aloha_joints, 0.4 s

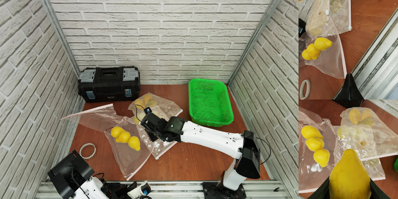R joints 64 98 86 -49 25 24, 251 36 187, 56 19 -81, 49 -86 14, 57. L joints -130 83 35 -66 -48 -79, 17 134 72, 74 -27 -62, -64 -55 -53, 0. Camera -127 67 883, 63 -1 -78, -1 -100 0
[-2.273, 1.449, 0.610, -1.153, -0.832, -1.379, 0.00, 1.111, 1.718, 1.494, -0.861, 0.436, 0.426, 0.62]

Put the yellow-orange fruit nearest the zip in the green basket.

[-2.273, 1.449, 0.610, -1.153, -0.832, -1.379, 0.00, 0.928, 1.626, 1.359, -0.722, 0.373, 0.417, 0.57]
